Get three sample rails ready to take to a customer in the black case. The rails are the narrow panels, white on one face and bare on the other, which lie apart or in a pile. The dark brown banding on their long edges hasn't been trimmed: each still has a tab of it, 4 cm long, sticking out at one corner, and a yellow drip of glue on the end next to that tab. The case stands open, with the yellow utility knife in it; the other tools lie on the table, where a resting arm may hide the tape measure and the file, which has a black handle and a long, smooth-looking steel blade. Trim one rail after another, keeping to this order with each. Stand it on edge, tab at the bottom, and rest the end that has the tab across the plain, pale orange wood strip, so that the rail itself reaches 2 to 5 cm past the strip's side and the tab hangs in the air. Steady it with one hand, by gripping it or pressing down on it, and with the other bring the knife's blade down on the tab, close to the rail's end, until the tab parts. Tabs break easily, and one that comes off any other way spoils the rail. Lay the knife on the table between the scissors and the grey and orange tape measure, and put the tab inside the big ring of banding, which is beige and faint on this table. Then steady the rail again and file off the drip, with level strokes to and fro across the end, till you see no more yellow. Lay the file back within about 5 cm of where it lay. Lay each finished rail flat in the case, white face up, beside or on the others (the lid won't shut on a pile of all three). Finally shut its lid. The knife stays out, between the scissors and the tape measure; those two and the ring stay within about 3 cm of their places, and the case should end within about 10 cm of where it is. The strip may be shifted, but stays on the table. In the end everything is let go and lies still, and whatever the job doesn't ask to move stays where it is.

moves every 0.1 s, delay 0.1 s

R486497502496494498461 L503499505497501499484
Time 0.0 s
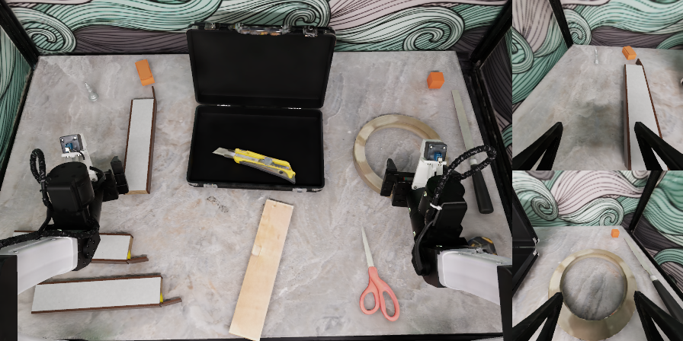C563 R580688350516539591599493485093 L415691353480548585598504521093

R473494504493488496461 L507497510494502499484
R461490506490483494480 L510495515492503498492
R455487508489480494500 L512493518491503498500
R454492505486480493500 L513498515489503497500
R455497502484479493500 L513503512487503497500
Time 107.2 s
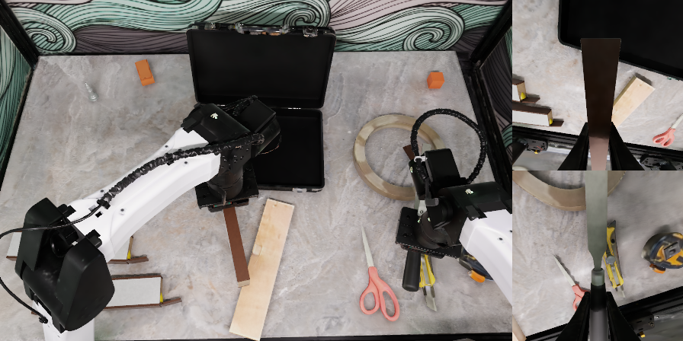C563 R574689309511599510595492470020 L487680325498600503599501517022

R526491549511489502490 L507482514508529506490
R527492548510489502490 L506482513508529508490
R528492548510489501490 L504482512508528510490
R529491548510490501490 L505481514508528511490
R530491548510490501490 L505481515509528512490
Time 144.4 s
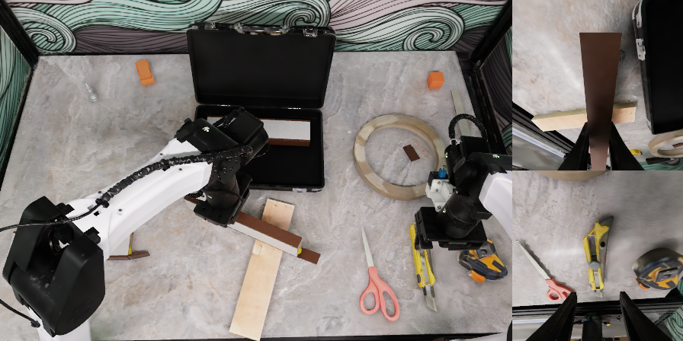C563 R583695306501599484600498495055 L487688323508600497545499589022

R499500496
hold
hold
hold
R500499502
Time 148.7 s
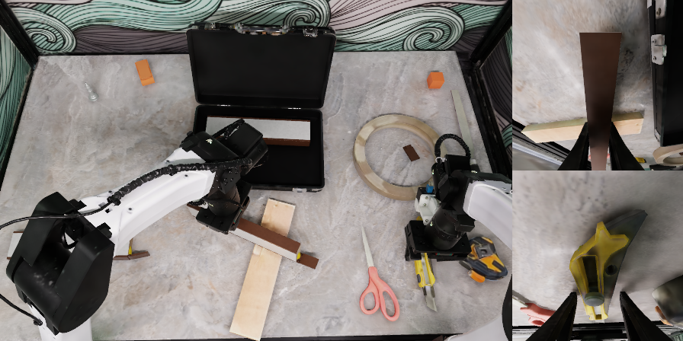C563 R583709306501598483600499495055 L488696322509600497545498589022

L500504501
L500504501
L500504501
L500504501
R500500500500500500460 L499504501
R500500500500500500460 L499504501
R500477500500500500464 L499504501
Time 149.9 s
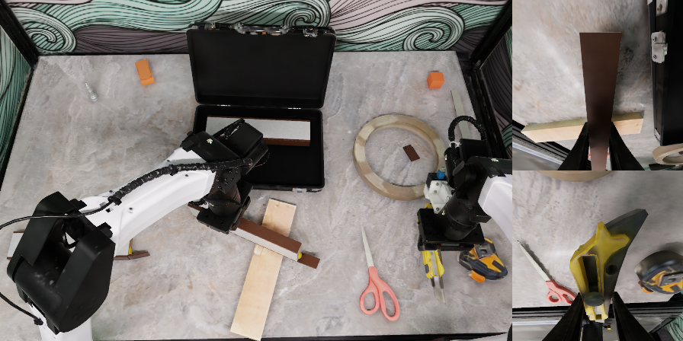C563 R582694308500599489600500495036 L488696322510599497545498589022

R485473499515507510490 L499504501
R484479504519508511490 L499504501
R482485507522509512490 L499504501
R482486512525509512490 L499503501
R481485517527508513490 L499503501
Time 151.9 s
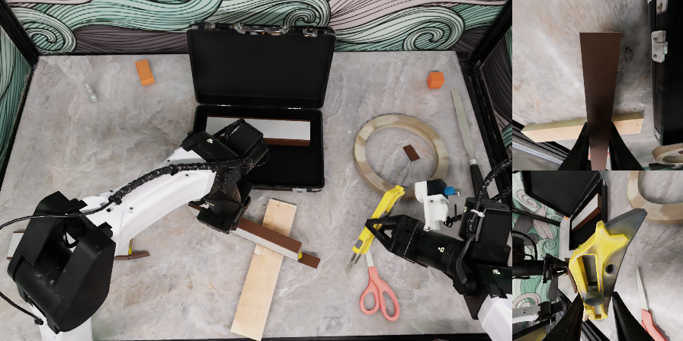C563 R550683315432553551560580497036 L488696322510599497545498589022

R475470515512487518490 L498503501
R478471513511487516490 L498503500
R479473511510487515490 L498503500
R479477510508487515490 L498503500
R484475510510490511490 L498503501
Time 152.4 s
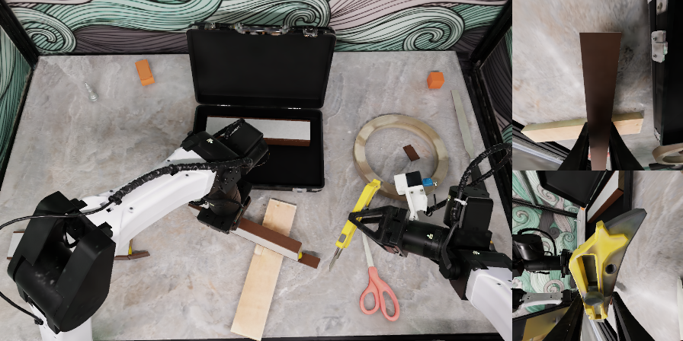C563 R543682318418540541544590500036 L488696322510599497545498589022

R486473510511491510490 L498503501
R487474510511491509490 L498503500
R486477510509490509490 L498503501
R486477510509490509490 L498503500
R487475511510490509490 L498503500
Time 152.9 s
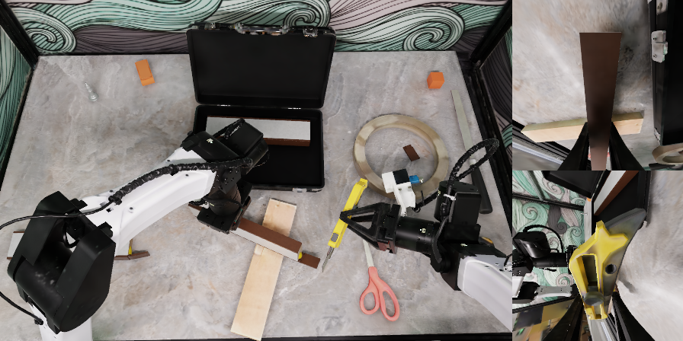C563 R539682318412532534534594500036 L488696322510599497545498589022

R488474511511491508490 L498503501
R491475510511493506490 L498503500
R494476508512495505490 L498503500
R495478508512496504490 L498503500
R496480507511496503490 L498503501
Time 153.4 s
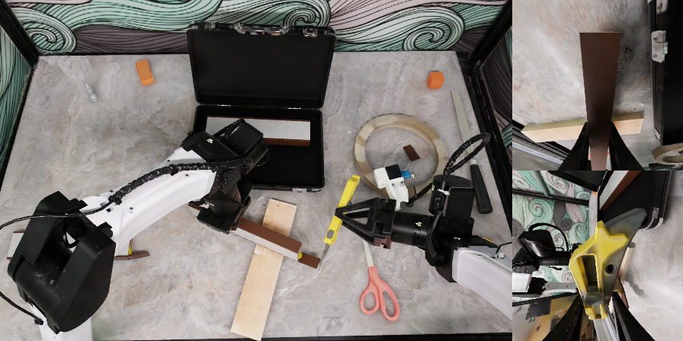C563 R536680320408526530528596502036 L488696322510599497545498589022

R496482506510496502490 L498503501
R497484505509497502490 L498503501
R498488504507498501490 L498503500
R499493502504499500490 L498503500
R499496501 L498503501
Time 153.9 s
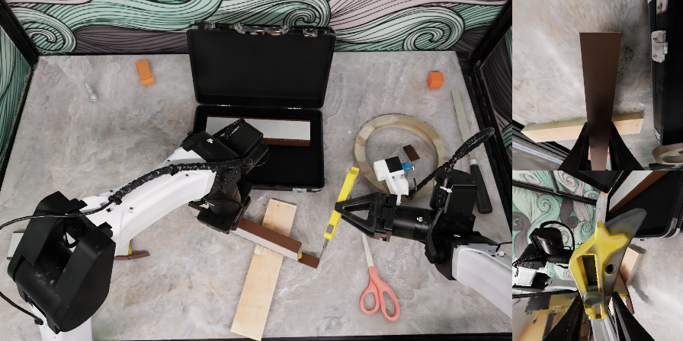C563 R535676321407522529526596509036 L488696322510599497545498589022

R500498501 L498503500
L498503501
L498503501
L498503501
L498503500
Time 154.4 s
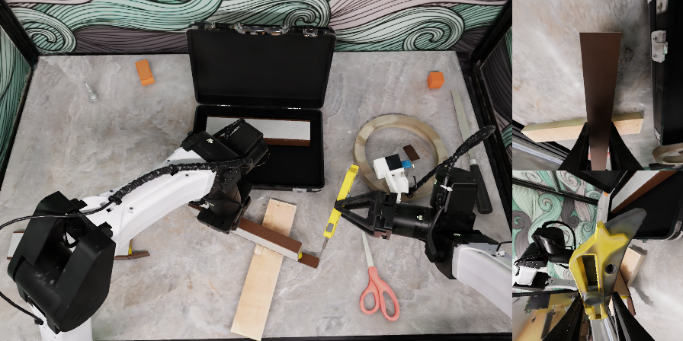C563 R535675321407522529526596511036 L488696322510599497545498589022

L498503501
L498503500
L498503500
L498503500
R495510504 L498503501
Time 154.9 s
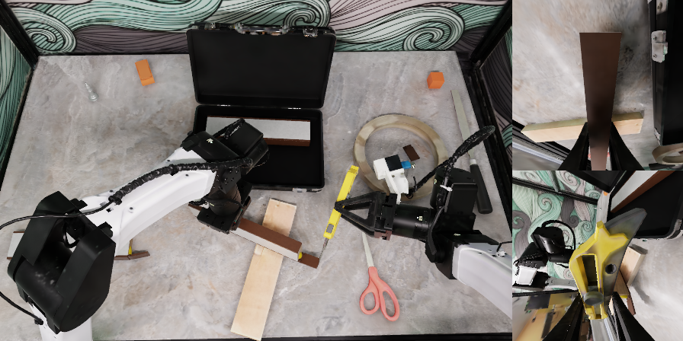C563 R535675321407522528526596511036 L488696322510599497545498589022

R490517507 L498503501
R490519507500500500490 L498503501
R492522506 L498503500
R494520506 L498503500
R494519505 L498503501
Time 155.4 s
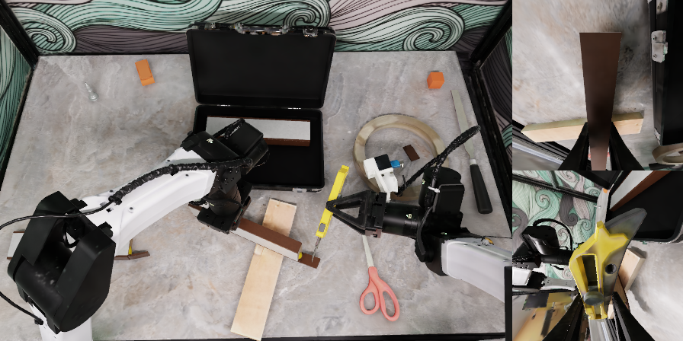C563 R532680323406521526525596512036 L488696322510599497545498589022

R496517503 L498503501
R498514502 L498503501
R499514501 L498503501
R498516500 L498503500
R498517499498502499490 L498503500
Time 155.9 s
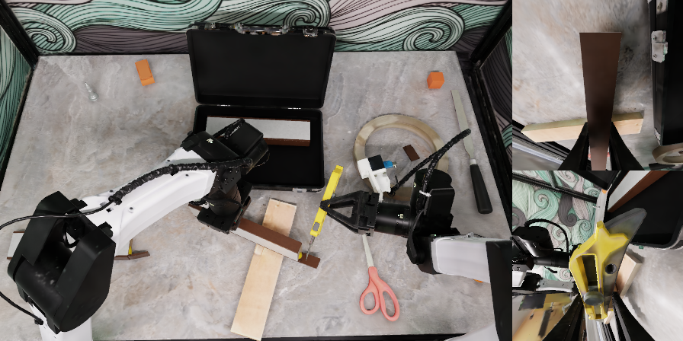C563 R530683325406521527525596514036 L488696322510599497545498589022

R498517499498502499490 L498503501
R500513499498502499490 L498503501
R500511498498502499490 L498503501
R501509497497502499490 L498503500
R501509497497502499490 L498503500
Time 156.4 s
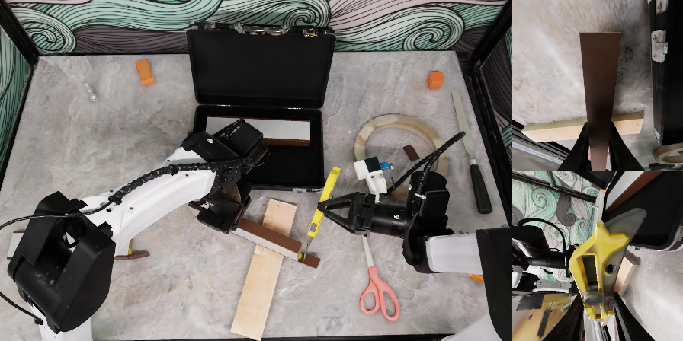C563 R529686325406521527525596514036 L488696322510599497545498589022

R501509497497502499490 L498503500
R501509497497502499490 L498503501
R501508497497502499490 L498503500
R500506499 L498503500
R500503500 L498503501
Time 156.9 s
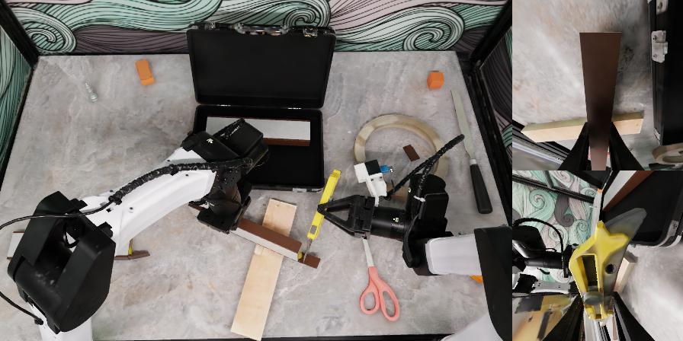C563 R529687325407522528526596512036 L488696322510599497545498589022

L498503501
L498503500
L498503501
L498503500
R500503499 L498503501
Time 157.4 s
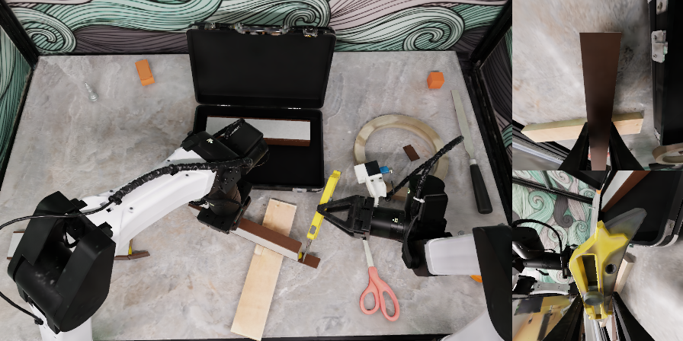C563 R529688325407523528527596511036 L488696322510599497545498589022

R501507499 L498503501
R501510499 L498503500
R501509500 L498503500
R501506500 L498503501
R501504501 L498503501
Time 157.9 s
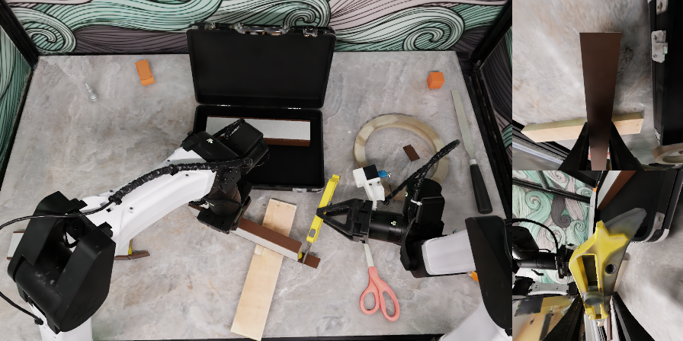C563 R530692324407523528527596509036 L488696322510599497545498589022

R501504501 L498503500
R501504501 L498503500
R502504500 L498503501
R502504500 L498503501
R502504500 L498503500
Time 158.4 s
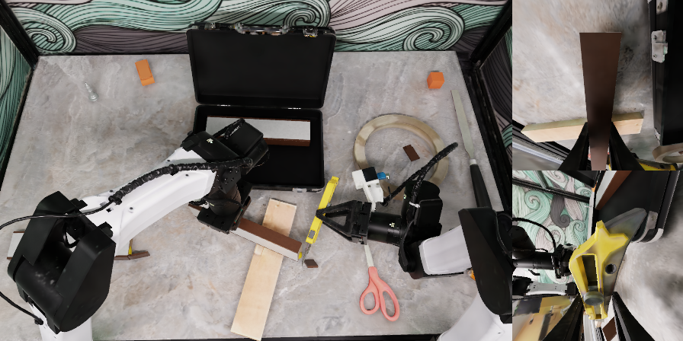C563 R530694324407523528527596510036 L488696322510599497545498589022

R502504500 L498503501
R502502500 L498503500
L498503501
L498503501
L498503500
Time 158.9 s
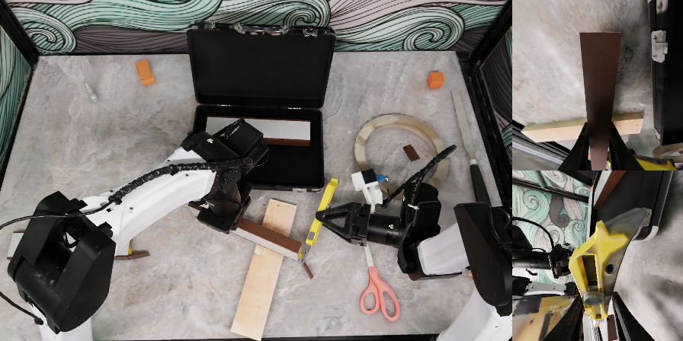C563 R530695324407523528527596510036 L488696322510599497545498589022

L498503500
L498503500
L498503501
L498503501
R505482500 L498503500
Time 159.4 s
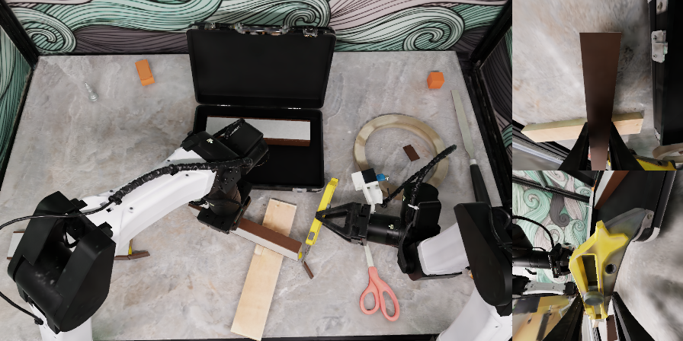C563 R530695324407523528527596511036 L488696322510599497545498589022

R510465499 L498503500
R515455499502502498490 L498503501
R516455497503504495490 L498503501
R519473494500507491490 L498503500
R521489491498511488490 L498503501
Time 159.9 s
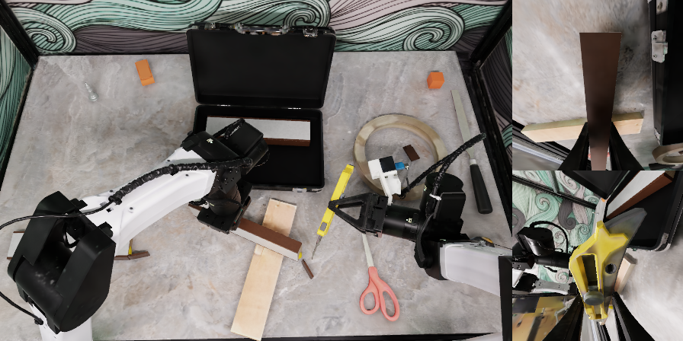C563 R535679324409523534531593519036 L488696322510599497545498589022

R525500492498515484490 L498503500
R527504492500517481490 L498503500
R530509490499517479490 L498503501
R531512489498518478490 L498503500
R533514489497517476490 L498503500
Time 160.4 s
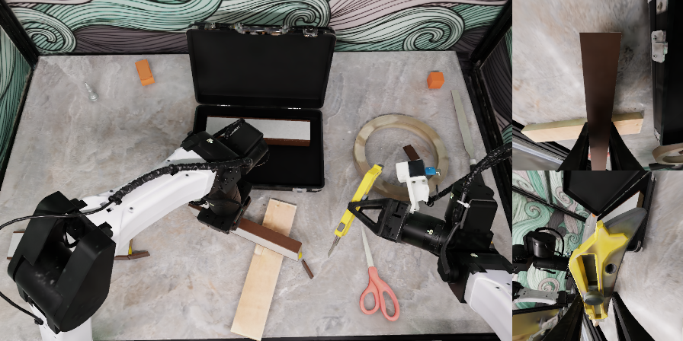C563 R544675321421535550550585518036 L488696322510599497545498589022

R533515488496516475490 L498503501
R534516488493514475490 L498503501
R534514488492513475490 L498503500
R534511490490510475490 L498503500
R534507491489508474490 L498503500
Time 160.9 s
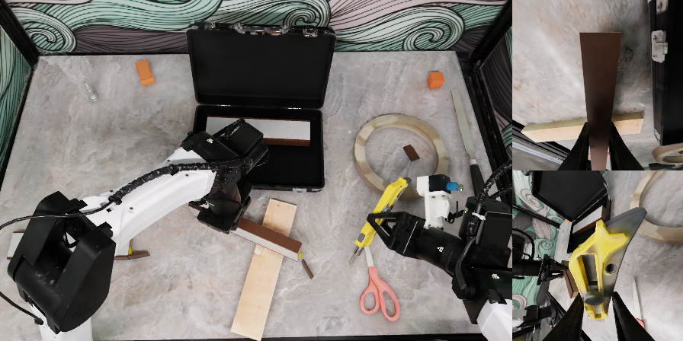C563 R554680317443556560573568505036 L488696322510599497545498589022

R533507490486506475490 L498503501
R532509488484505476490 L498503500
R531511486481503477490 L498503501
R531511485479502478490 L498503500
R530509485479500479490 L498503500
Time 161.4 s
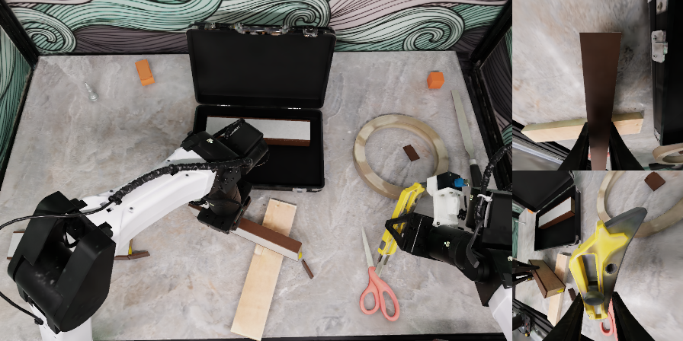C563 R564684314464579550589546492036 L488696322510599497545498589022

R529508485478499480490 L498503500
R526508484477497482490 L498503501
R525507483476495483490 L498503501
R524506482476494484490 L498503500
R523505481475493485490 L498503500
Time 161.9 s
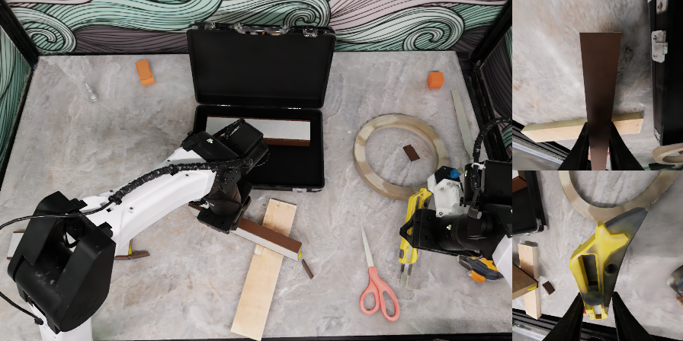C563 R572689312479595525596525487036 L488696322510599497545498589022

R523504480475493485490 L498503501
R522503480474493485490 L498503501
R521505479475493486490 L498503500
R520507479476494487490 L498503501
R515515480481495489490 L498503500
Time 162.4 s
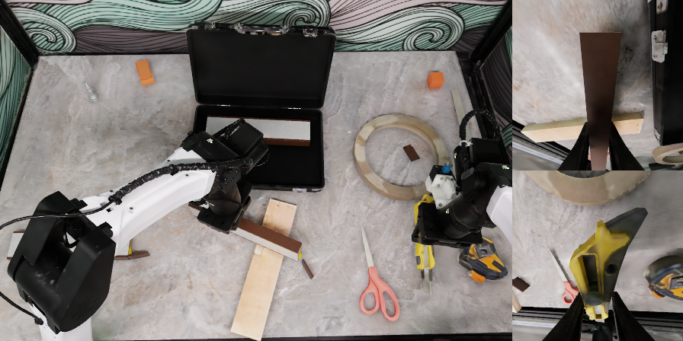C563 R580694310492600497599508491036 L488696322510599497545498589022

R511519482485496491490 L498503500
R508513485490497493490 L498503500
R505515486493498494490 L498503501
R504515488494498495490 L498503500
R503516489494499496490 L498503500
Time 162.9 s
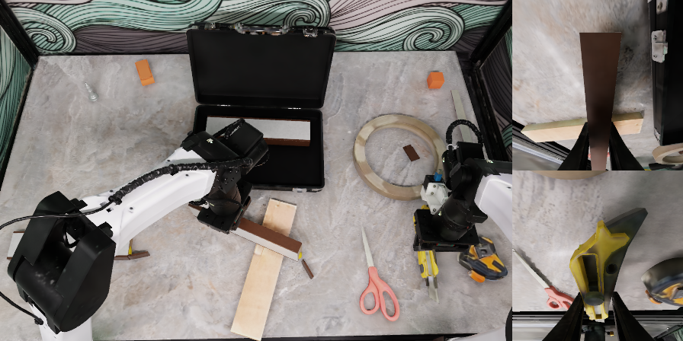C563 R582701308497599487600502493036 L488696322510599497545498589022

R503514490495499496490 L498503500
R503510490495499496490 L498503500
R503507489495499497490 L498503500
R503507489495499497490 L498503500
R502507488494499497490 L498503501
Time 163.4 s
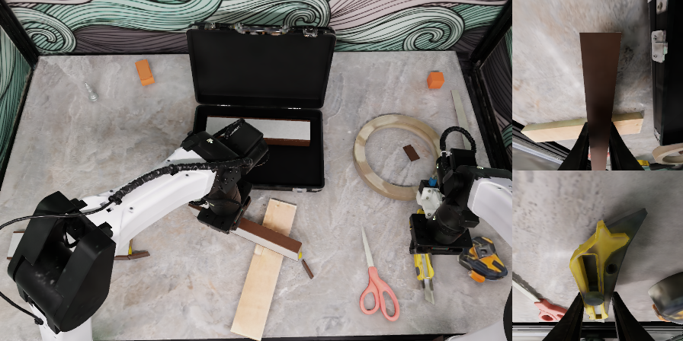C563 R582707309498599487600502494036 L488696322510599497545498589022

R502507487494500497490 L498503501
R502506488494500497490 L498503500
R502503487494500497490 L498503500
R502503487494500497490 L498503501
R502503487494500497490 L498503500
R502503487494500497490 L498503500
R502503487494500497490 L498503500
R502503487494500497490 L498503501
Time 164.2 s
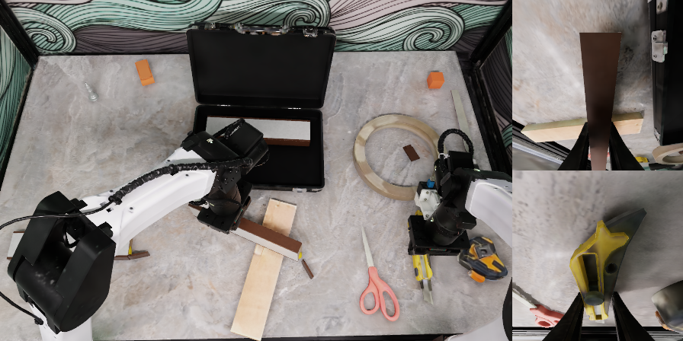C563 R582709309498599487600501494036 L488696322510599497545498589022

R502502488495500497490 L498503501
R502501489495500498490 L498503500
R502501489495500499490 L498503500
R501501489495500499490 L498503500
R501501489495501499490 L498503500
R501501489495501499517 L498503500
R502501489495500499517 L498503501
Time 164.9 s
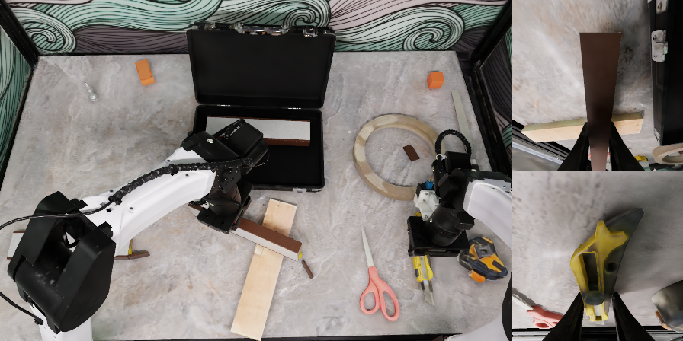C563 R582709308499599486600500495036 L488696322510599497545498589022

R500479489496500499516 L498503500
R499457490 L498503500
R491447493502498500492 L498503500
R483442500509496501492 L498503500
R471456497514494503495 L498503500
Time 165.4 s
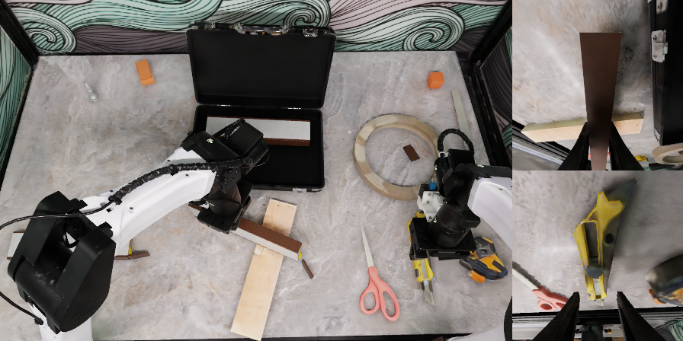C563 R581699305502599485600498498044 L488696322510599497545498589022

R463469493515493504500 L498503501
R457480492518492506500 L498503501
R454484492519493507500 L498503500
R454485497521493508500 L498503500
R453484502523494509500 L498503500
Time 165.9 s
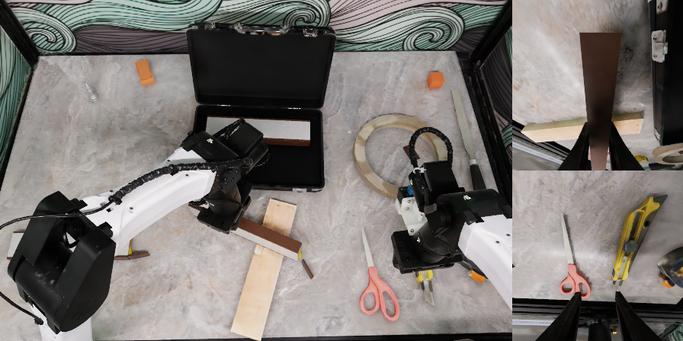C563 R568693299501600501599498512044 L488696322510599497545498589022

R453485504523494509500 L498503501
R453485504523495510500 L498503501
R453486506522496510500 L498503501
R454487508523497509500 L498503500
R454489510522497509500 L498503500
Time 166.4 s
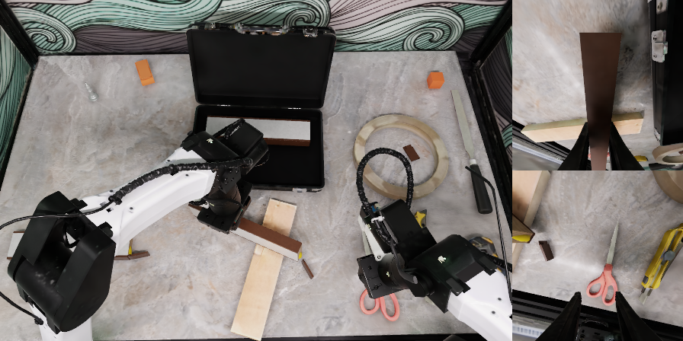C563 R550692295493597522596501528044 L488696322510599497545498589022

R454491511522498510500 L498503500
R456492513521499510500 L498503501
R459492515520500511500 L498503501
R464491516518501511500 L498503500
R473488516514503510500 L498503500
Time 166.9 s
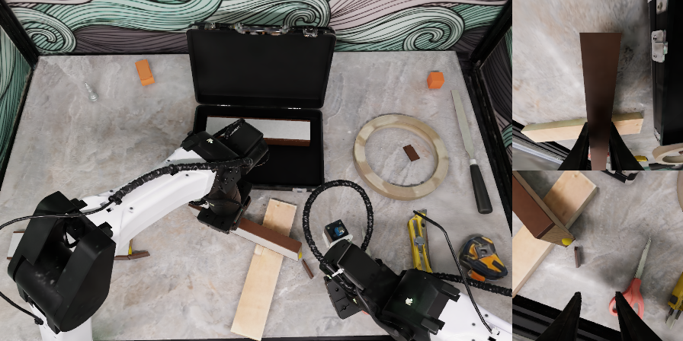C563 R535695293487591539592497539044 L488696322510599497545498589022

R475487515512503510500 L498503500
R476487513511502509500 L498503501
R477490510510501509500 L498503500
R479490509509500508500 L498503500
R480489510508501508500 L498503500
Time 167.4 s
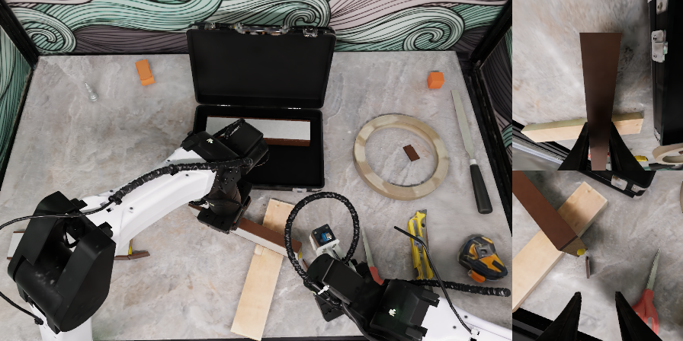C563 R530697294485588545592496539044 L488696322510599497545498589022

R479488510508500508500 L498503500
R479488509508500508500 L498503501
R480488508508500508500 L498503500
R483488508507501508500 L498503500
R486487508506501508500 L498503500
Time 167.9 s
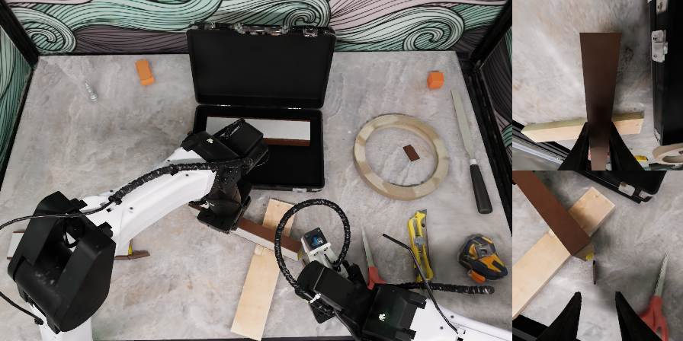C563 R527698295483586549591495541044 L488696322510599497545498589022

R488486508505501508500 L498503500
R489485507504501507500 L498503501
R489485507504501507500 L498503501
R489485507504501507500 L498503500
R490486507504501507500 L498503500
